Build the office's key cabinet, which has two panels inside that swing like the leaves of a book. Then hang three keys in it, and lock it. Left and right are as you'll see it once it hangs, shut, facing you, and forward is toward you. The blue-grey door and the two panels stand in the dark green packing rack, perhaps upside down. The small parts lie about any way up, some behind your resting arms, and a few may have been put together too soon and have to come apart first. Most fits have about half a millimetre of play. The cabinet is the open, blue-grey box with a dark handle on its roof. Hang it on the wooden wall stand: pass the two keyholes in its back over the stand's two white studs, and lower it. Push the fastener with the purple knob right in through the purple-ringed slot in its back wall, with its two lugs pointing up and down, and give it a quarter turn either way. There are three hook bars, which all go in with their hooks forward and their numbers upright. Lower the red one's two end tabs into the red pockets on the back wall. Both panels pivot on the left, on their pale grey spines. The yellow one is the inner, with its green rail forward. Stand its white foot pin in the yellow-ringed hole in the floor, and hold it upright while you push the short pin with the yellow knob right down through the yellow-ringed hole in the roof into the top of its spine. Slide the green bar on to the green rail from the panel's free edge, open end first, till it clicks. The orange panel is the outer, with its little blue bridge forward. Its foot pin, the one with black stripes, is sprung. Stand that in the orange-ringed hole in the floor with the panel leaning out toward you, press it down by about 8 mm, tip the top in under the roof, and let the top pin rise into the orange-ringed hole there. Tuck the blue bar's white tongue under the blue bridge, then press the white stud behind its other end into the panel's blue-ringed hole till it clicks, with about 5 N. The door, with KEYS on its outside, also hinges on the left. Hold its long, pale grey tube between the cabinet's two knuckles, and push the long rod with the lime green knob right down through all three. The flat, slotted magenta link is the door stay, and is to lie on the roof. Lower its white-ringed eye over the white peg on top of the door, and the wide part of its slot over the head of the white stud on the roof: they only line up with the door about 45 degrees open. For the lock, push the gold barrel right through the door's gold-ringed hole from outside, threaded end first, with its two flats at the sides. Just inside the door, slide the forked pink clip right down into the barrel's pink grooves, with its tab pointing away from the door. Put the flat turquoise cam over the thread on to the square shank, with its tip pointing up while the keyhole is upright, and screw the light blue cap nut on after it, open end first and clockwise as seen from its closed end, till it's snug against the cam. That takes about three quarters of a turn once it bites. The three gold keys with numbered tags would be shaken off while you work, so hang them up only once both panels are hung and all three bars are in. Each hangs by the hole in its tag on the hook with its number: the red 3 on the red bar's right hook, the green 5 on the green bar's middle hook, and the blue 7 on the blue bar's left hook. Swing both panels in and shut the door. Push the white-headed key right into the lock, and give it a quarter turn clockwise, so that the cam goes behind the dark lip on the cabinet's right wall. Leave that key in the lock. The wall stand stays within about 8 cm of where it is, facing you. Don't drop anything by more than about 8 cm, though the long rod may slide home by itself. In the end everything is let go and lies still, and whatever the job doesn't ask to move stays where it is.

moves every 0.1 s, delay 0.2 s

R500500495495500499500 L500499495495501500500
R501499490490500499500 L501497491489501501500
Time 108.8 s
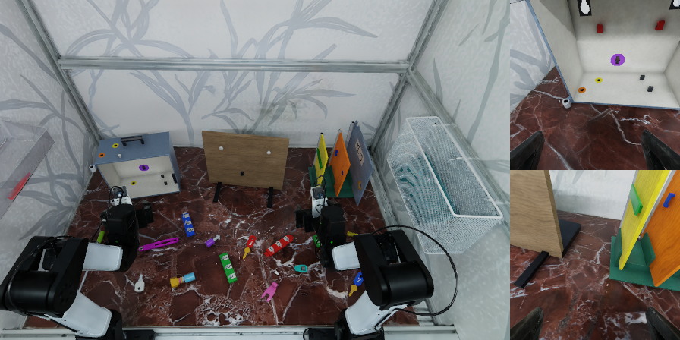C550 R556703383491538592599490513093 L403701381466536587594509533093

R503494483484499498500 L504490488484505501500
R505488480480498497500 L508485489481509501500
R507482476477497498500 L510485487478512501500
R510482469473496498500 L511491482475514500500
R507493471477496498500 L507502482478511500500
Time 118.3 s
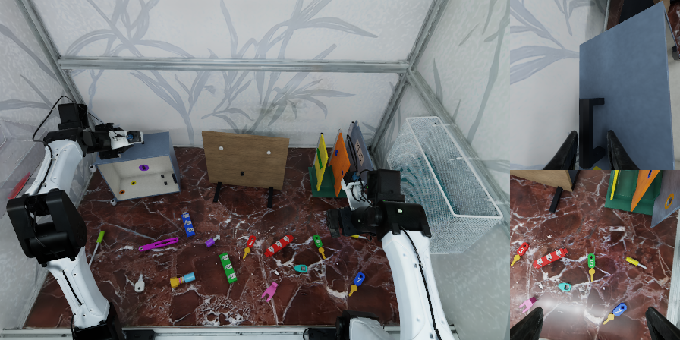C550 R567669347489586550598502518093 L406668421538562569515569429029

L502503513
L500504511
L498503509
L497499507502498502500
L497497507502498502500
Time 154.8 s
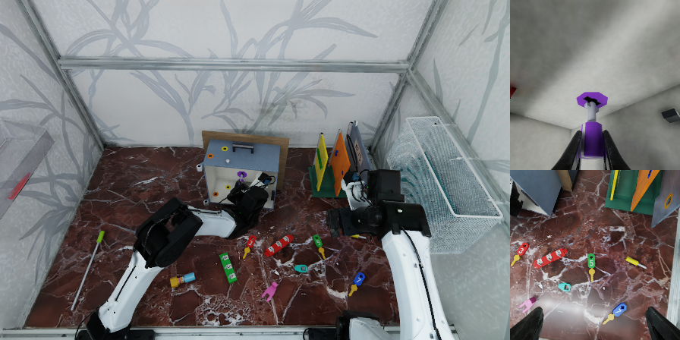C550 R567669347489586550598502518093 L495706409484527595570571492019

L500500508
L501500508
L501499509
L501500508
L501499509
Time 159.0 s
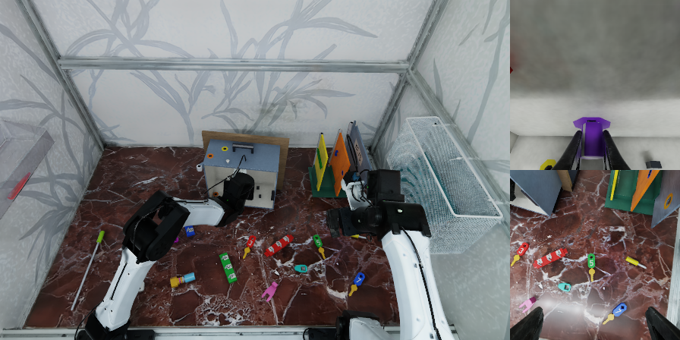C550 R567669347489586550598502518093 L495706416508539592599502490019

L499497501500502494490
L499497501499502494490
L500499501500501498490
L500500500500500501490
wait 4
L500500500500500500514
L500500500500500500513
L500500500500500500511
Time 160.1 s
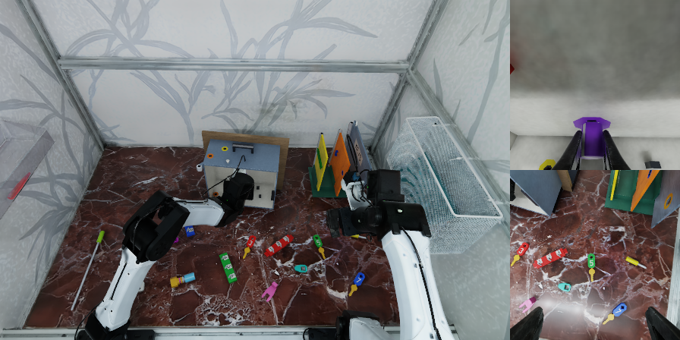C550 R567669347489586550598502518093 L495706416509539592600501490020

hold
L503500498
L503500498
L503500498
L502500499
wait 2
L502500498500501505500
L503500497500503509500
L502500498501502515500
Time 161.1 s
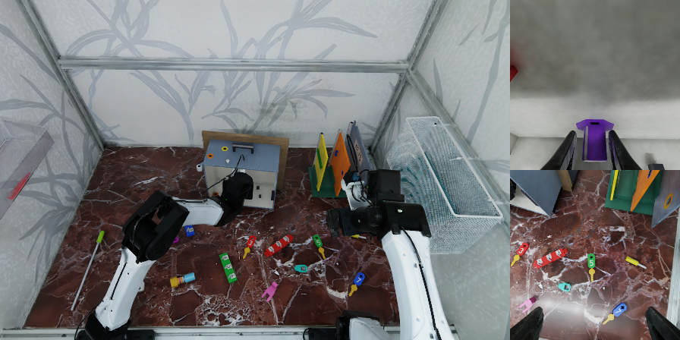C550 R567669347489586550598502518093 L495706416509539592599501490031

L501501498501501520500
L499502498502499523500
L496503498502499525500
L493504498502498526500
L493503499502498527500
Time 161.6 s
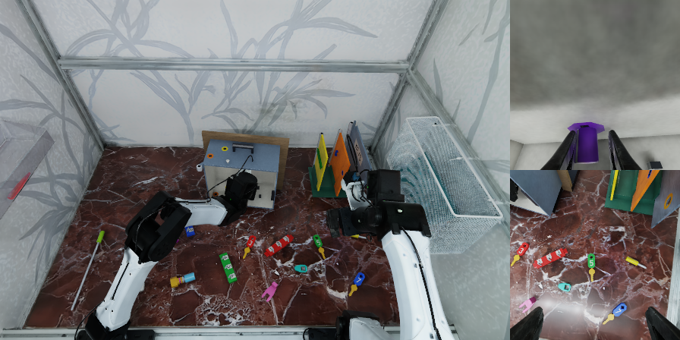C550 R567669347489586550598502518093 L497705416505537593597521487031

L494502499502498527500
L494501499503497527500
L493501498503497527500
L493501498503497527500
L493500499503497525500
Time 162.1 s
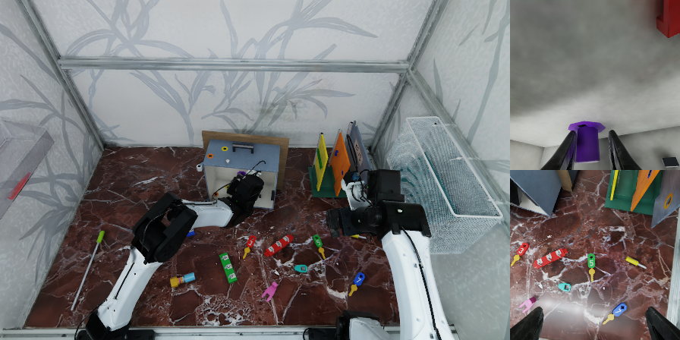C550 R567669347489586550598502518093 L497706416494534594586549488031

L494497500504498523500
L496495500503498516500
L496494500503498509500
L497494501503498504500
L498495501502498502500
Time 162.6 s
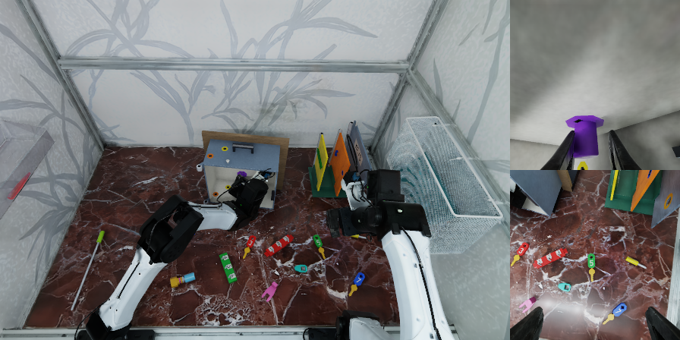C550 R567669347489586550598502518093 L496708416486530594570570488031

L498496500502498500500
L498497500
L498498500
hold
hold
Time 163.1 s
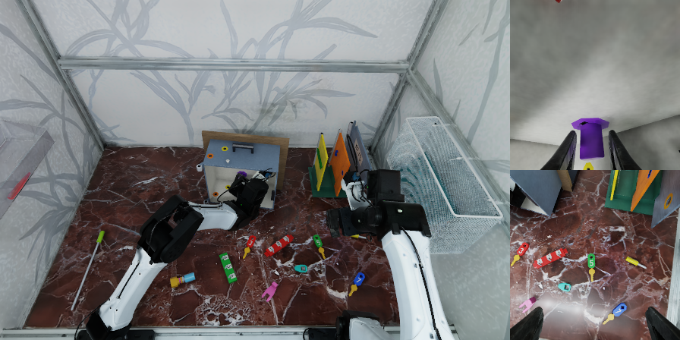C550 R567669347489586550598502518093 L496706416484528595570571491031

hold
hold
L500501499500500500469
L500501499500500500469
L499501500500500500482
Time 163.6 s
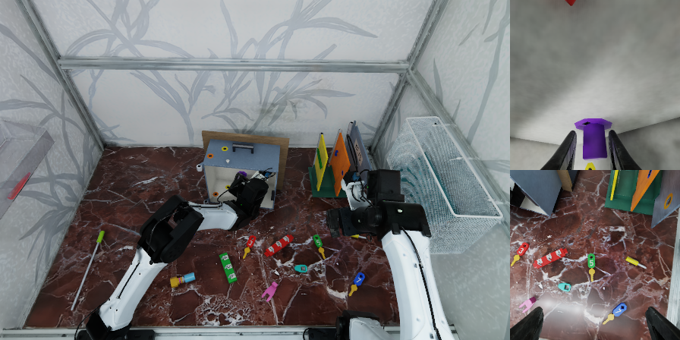C550 R567669347489586550598502518093 L496706416484528595570571491019

L499501500500500500482
L499501500500500500482
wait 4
L498500501499500494490
L496499503499499488490
L497499503499500487490
L498498502498501483490
L498498502497501480490
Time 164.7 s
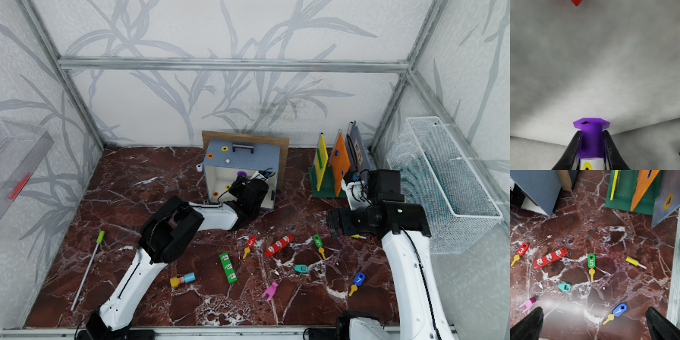C550 R567669347489586550598502518093 L496706416484528595574567493019

L498498502496502477490
L498498502495503476490
L498498502494503475490
L498498502494503474490
L498497502494503473490
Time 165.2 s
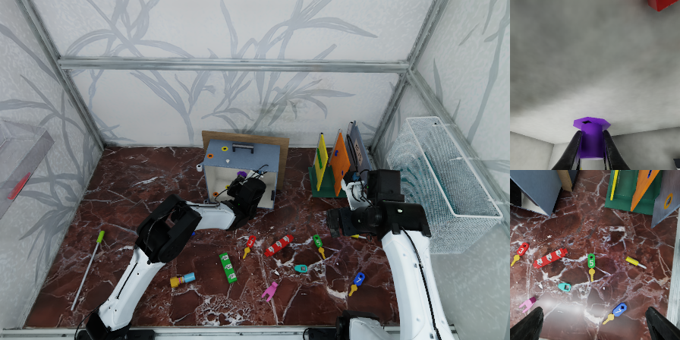C550 R567669347489586550598502518093 L495706416490531595588547493019

L498497502494503473490
L499497502494503473490
L499497502494503473490
L499497502495503473490
L499497502495503473490
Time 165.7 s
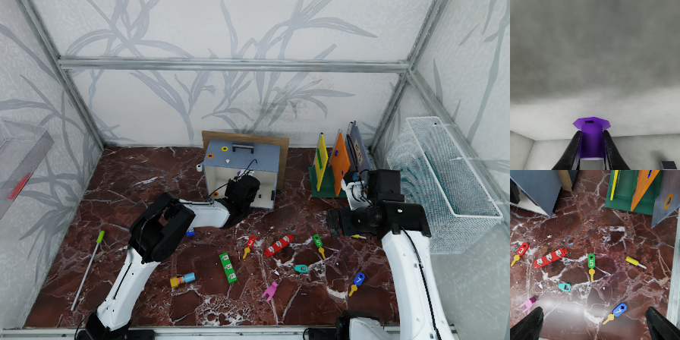C550 R567669347489586550598502518093 L495706416501536593598520492019

L499497502496503479490
L499497502496503486490
L498497502497503492490
L498497502497503495490
L498497502497503496490
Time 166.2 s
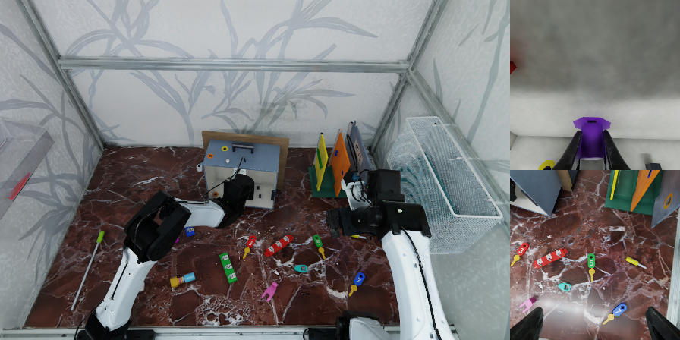C550 R567669347489586550598502518093 L495706416508536593600500491019

L498497502497503496490
L498497502497503496490
L498497502497503496490
L500498500499502498490
L502500499500501500490
L502500499500500500490
L502500499
L502500499
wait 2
L501500500500500500514
L501500500500500500513
L500500500500500500511
hold
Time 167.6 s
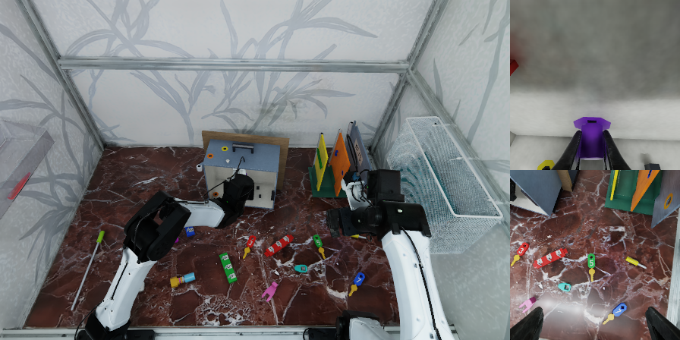C550 R567669347489586550598502518093 L495706416508536593600499491031

hold
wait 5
R495504501496504503460 L499499495
R491508501493509507460 L499497489
R485513503489514510472 L497495484
R482515503487518511492 L497490481501499499500
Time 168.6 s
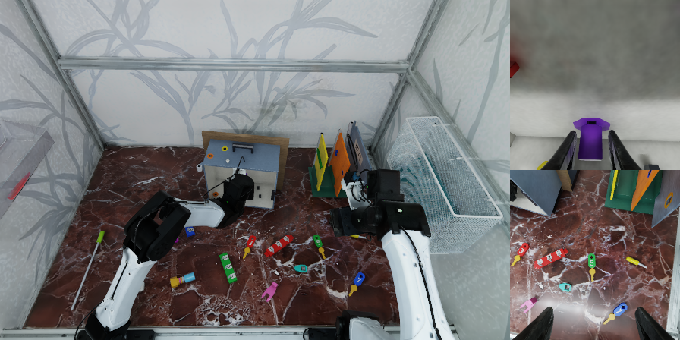C550 R566670348488587548599505516054 L495707415508537593600499492031

R480516504485520511500 L497481479501499500500
R479516505484522510500 L496474477501500500500
R479516505484523509500 L490476474498502504500
R479516504484524507500 L483486470493504509500
R479517503484525506500 L474495469489505514500
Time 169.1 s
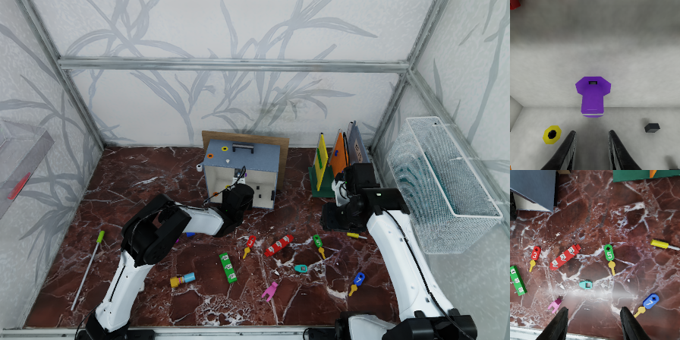C550 R557678350484593532598519494046 L493710406508541591599503490031

R478517504484525504500 L470499468486507517500
R477518503485526502500 L469500466484510518500
R477519503485527501500 L469498465483512517500
R477520502487527499500 L467497465482513516500
R478520503488528498500 L466497463481514516500
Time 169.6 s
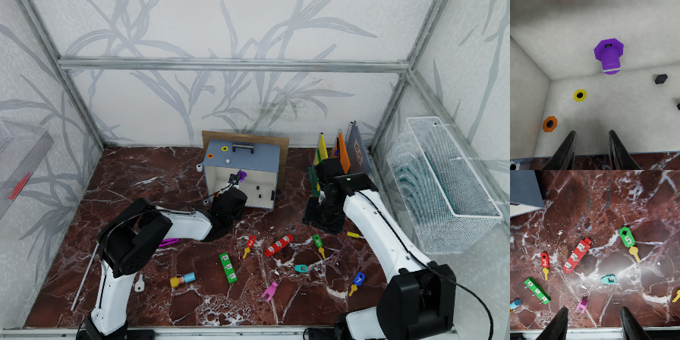C550 R546687352484597516591521465046 L484710394505556583596519482031

R486513502492521497500 L476498472485511512500
R486512503494521497500 L476497470484512510500
R485513504495521496500 L473497466483512510500
R485513504495518496500 L473496468484511508500
R484515504495518495500 L471490468485510506500
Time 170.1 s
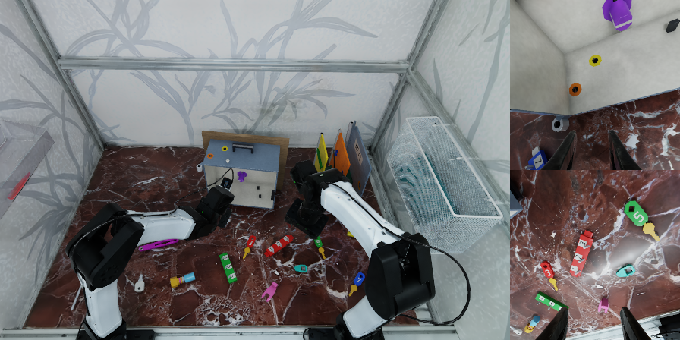C550 R538694352489599507579513440046 L473709385504571571590528466031

R484515504496519495500 L470488467485509504500
R482516505497519494500 L467487464484509504500
R479519505498518495500 L465483465485507501500
R477522505499516495500 L465481466485506499500
R475523506500515496500 L464482465485505498500
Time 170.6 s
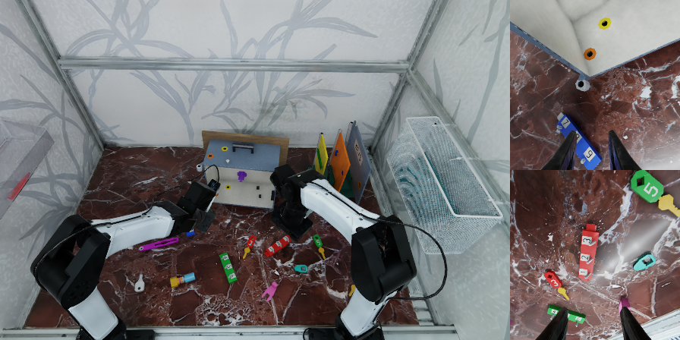C550 R529701353493600502566506425046 L462703376505580560586527456031

R483525503499510495500 L464482466486503497500
R492526500499507495500 L465481466487502496500
R499527497498503495500 L466480467488501495500
R503521496498502495500 L468477468490499494500
R505516495498501495500 L469474469492498493500
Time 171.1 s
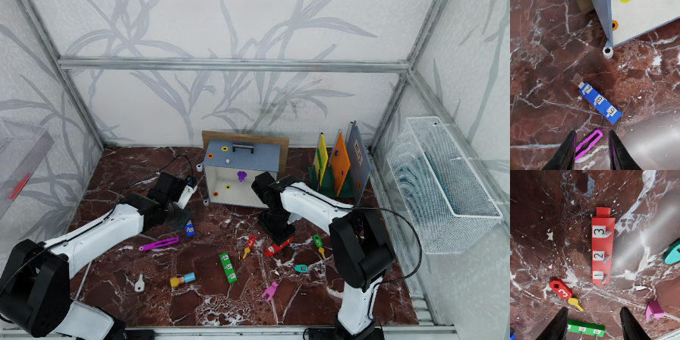C550 R521710354494600502558505419046 L446695369507586550588519456031

R505509495499500495500 L471471471493498492500
R506506495499500495500 L472468472495497491500
R507506494498500495500 L474467473497496491500
R507506494498500495500 L475468471497496491500
R507505494498500495500 L476468472499495491500
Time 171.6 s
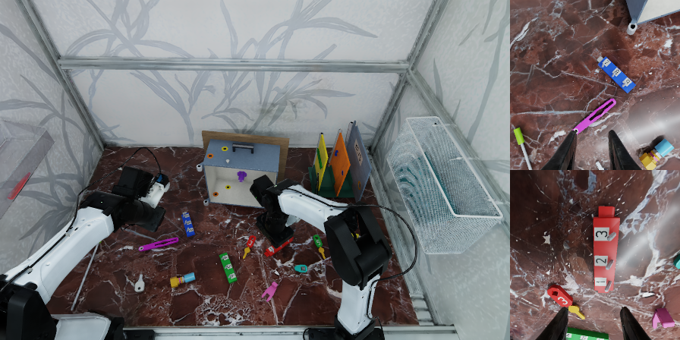C550 R521713354495600502558505418046 L431686361508589545593509464031

R505504494498500496500 L478469475500495492500
R504503495498500497500 L483472477501496493500
R503502497 L488475480502497494500
R502501498 L495482484501500495500
L497483486502500496500
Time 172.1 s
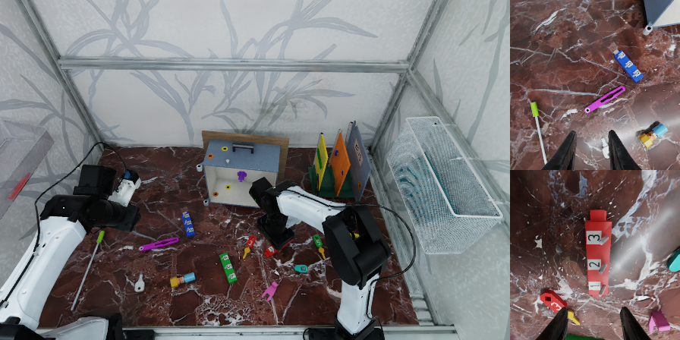C550 R522714353499600501558501418046 L420677355509588547597503476031

L498484488502500496500
L497482489504500497500
L497482491504500497500
L498483491504500497500
L498484492504500497500
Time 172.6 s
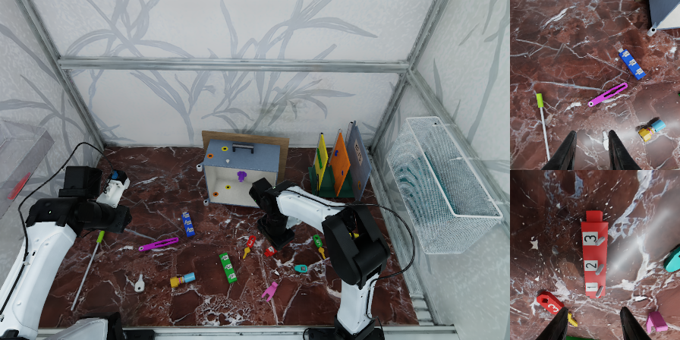C550 R523714353499600500558500418046 L416674352508587548598502481031

L499484492504500497500
L499483492504500497500
L501485493504501498500
L503487494503502498500
L505490494502503498500
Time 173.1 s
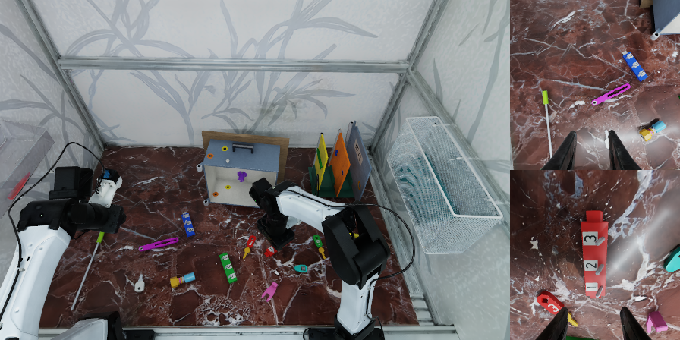C550 R523714353499600500558500418046 L414671351507586550599501484031

L505490494502503498500
L505490495502503498500
L505490495503503498500
L504491496503502498500
L502495497
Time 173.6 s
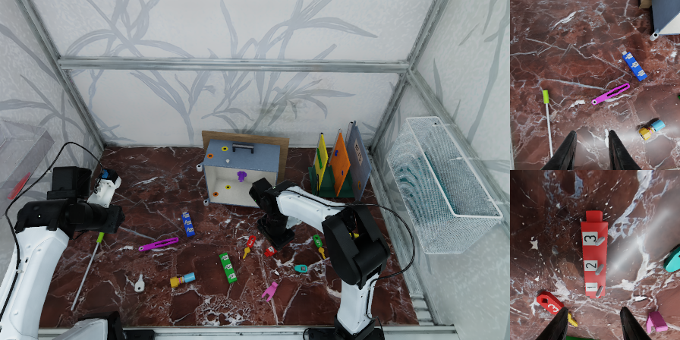C550 R523714353499600500558500418046 L414670351508586551599501483031

L501498499
hold
hold
hold
hold
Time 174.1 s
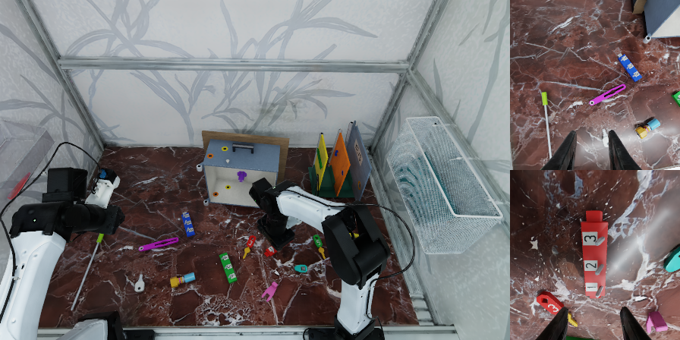C550 R523714353499600500558500418046 L415668350510585552598500482031

R499507500
R499514499
R499519500
R497520501
R496517504
R495513505
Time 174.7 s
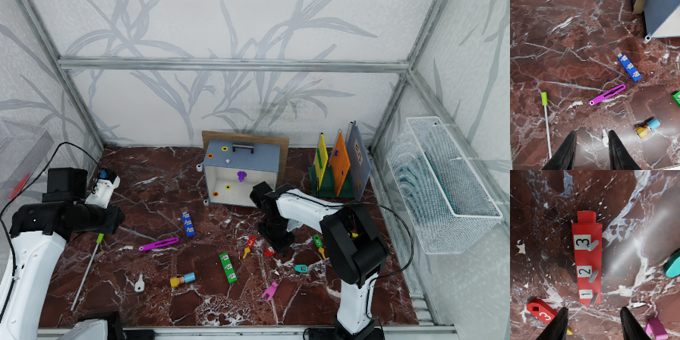C550 R524719351501600498558498418046 L415669350510585552598500482031

R495510505
R496510504
R496511503
R497511502
R497511502
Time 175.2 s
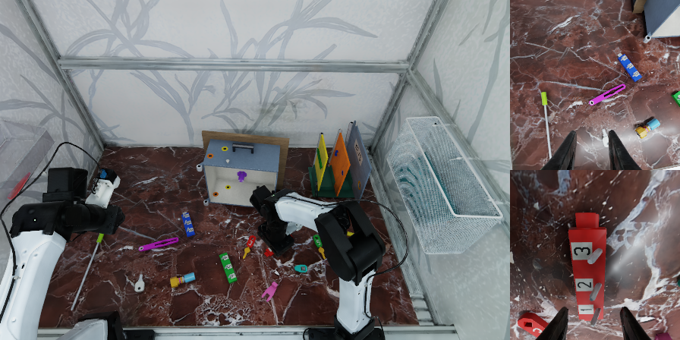C550 R523723352500600499558499418046 L415669350510585552598500482031

R497507502
R496505503
R496503503
R497502502
R497502502
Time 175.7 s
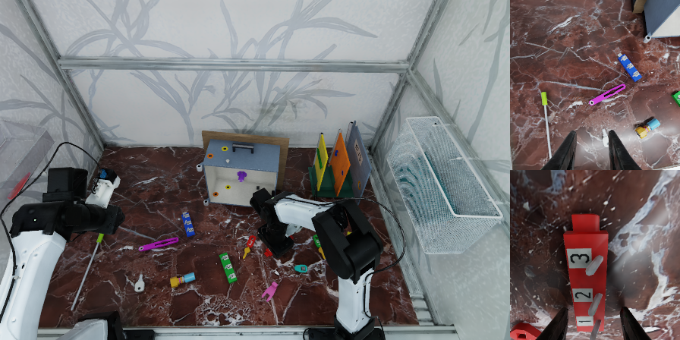C550 R523725352500600500558500418046 L415669350510585552598500482031

R497502502
R497502501
R498501501
R498500501
R498500501
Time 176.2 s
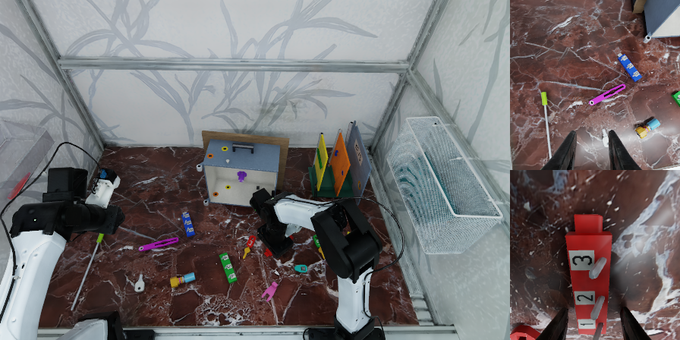C550 R523726352500600500558500418046 L415669350510585552598500482031

R498500501501500500460
R498500501501500500460
R498500500500500500475
R499500500500500500475
R500500500500500500475
hold
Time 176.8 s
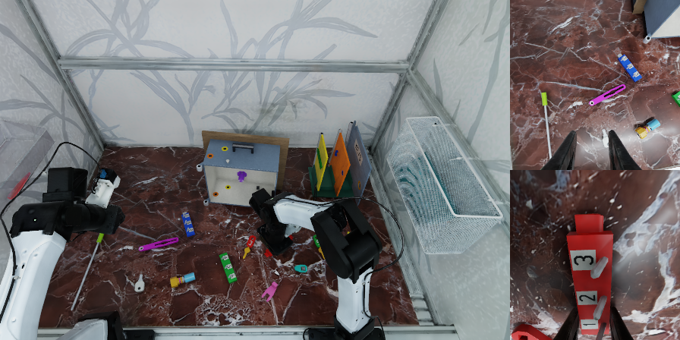C550 R523726352499600500558501418025 L415669350510585552598500482031

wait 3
R502493497499500499490
R504485493497500498490
R497478505504499500490
R488472520511499502490
R486473524513499504490
R480473531520498504490
R475474535524497504490
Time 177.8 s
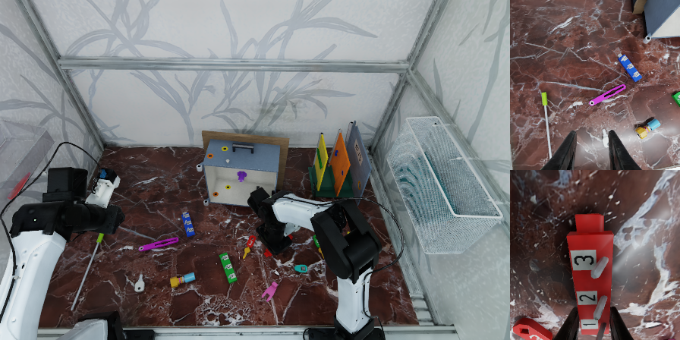C550 R521723353500600502559502419025 L415669350510585552598500482031

R469474538529496505490
R466473541531497505490
R467471542533498506490
R469472541533500506490
R472471540533502506490
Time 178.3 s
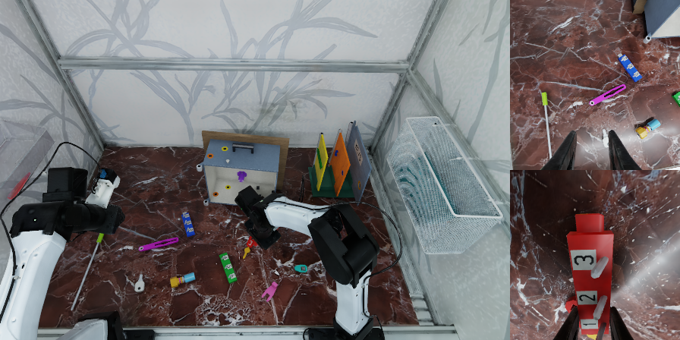C550 R510720362496596527564523426025 L415669350510585552598500482031

R472468540533503507490
R474466541533505508490
R476466540532506508490
R480467540532508509490
R483468539531509509490
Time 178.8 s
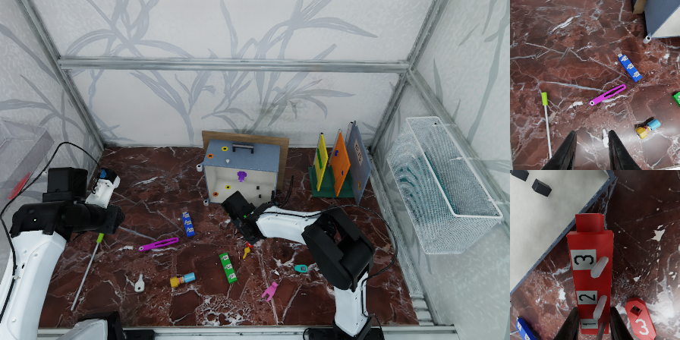C550 R500715372491582556562548438025 L415669350510585552598500482031

R486471537530511510490
R488470536529512511490
R489467534528512512490
R491464533528513513490
R493463530528513514490
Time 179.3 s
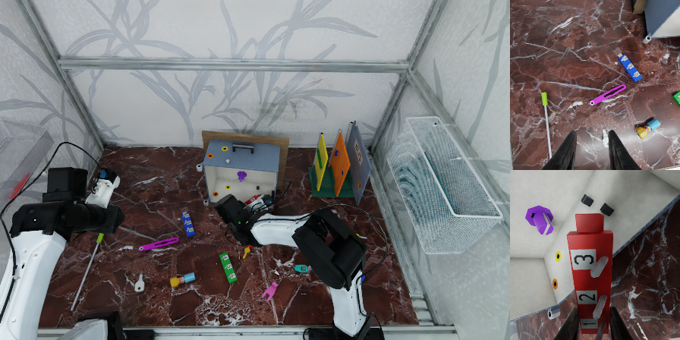C550 R494709383491561579552570451025 L415669350510585552598500482031

R494463528527514515490
R496463526526514517490
R498462524525514518490
R499459523525513519490
R499457522525513520490
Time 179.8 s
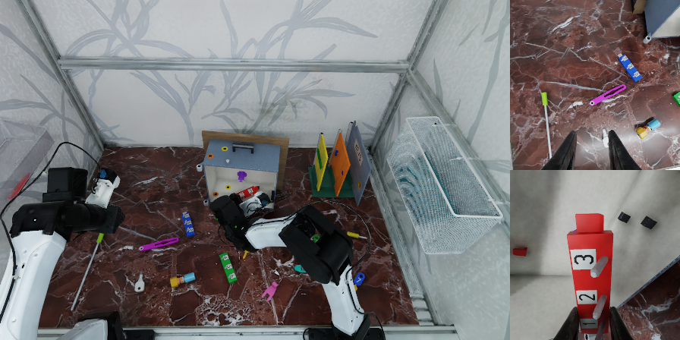C550 R491704391496538592536587466025 L415669350510585552598500482031

R501456522525513521490
R503455522524513522490
R504454522523512523490
R506454521522511523490
R506461525518509519490
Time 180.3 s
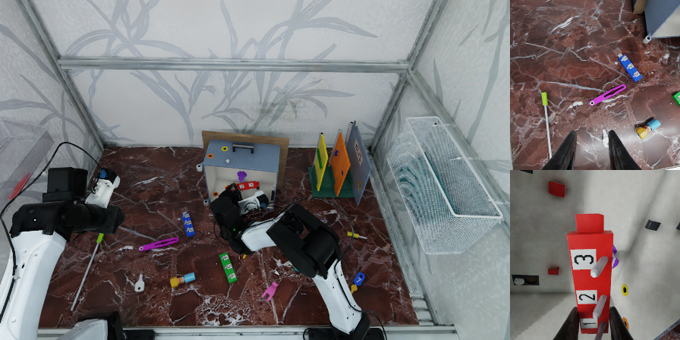C550 R490697398503517599517597483025 L415669350510585552598500482031

R506468527514506514490
R507475524510505510490
R509478521508504507490
R507481518506502506490
R505482517506502505490
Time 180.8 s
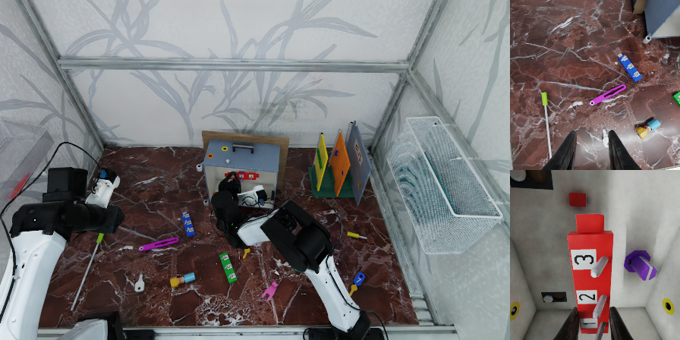C550 R490691405509505599503600494025 L415669350510585552598500482031

R505483516505501504490
R504485515505501504490
R504485514504500503490
R503486515504500503490
R503486515504500503490
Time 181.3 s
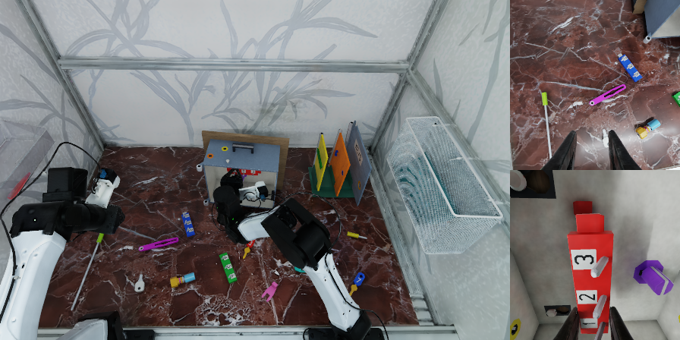C550 R492690409511504599501600496025 L415669350510585552598500482031

R503487512504500503490
R502489509503500502490
R502490507503500502490
R501489507503500502490
R501489506503500502490
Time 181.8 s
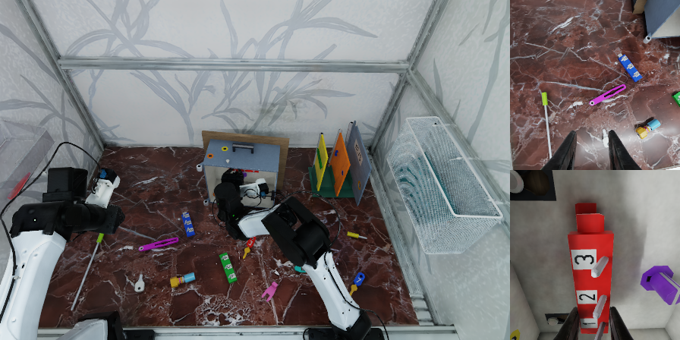C550 R492689411512503599500600497025 L415669350510585552598500482031

R502489506503500502490
R502490505503500502490
R502492504
R500494502
R499495501
R499497500
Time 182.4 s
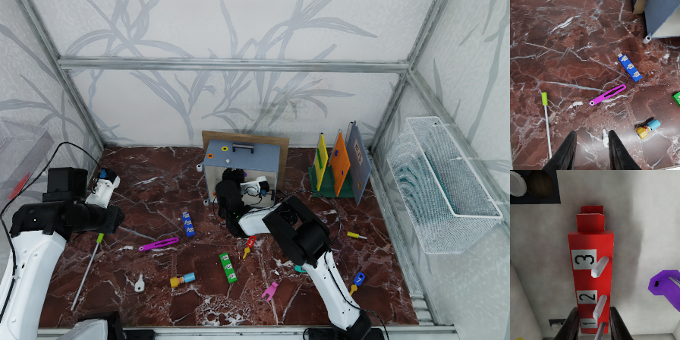C550 R493687412512501599498600499025 L415669350510585552598500482031

hold
hold
hold
hold
R500498501
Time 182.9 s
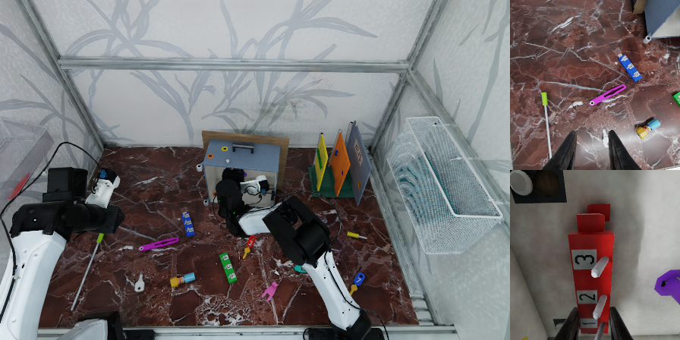C550 R493686413512500599498600500025 L415669350510585552598500482031

R500494503
R501491504501501499490
R502489505
R503493507
R504496508
R503498508
R502502508
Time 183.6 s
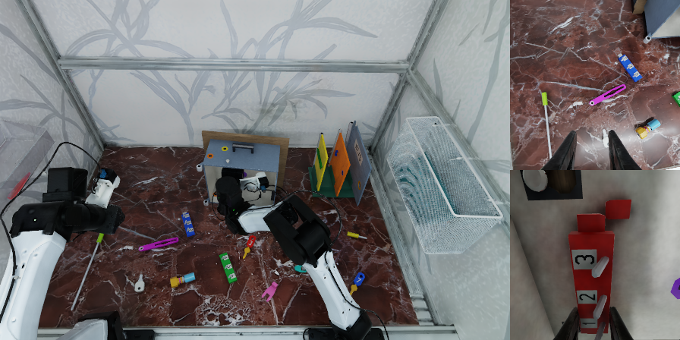C550 R493682415512498599497600502025 L415669350510585552598500482031

R501506509
R501507507
R501507505
R501506502
R500506501
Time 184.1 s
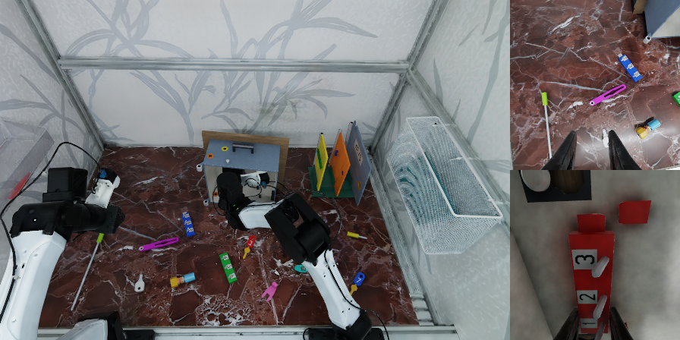C550 R493682417513498599497600503025 L415669350510585552598500482031

R500506501
R500505501
R500505501
R501503501
R501502501
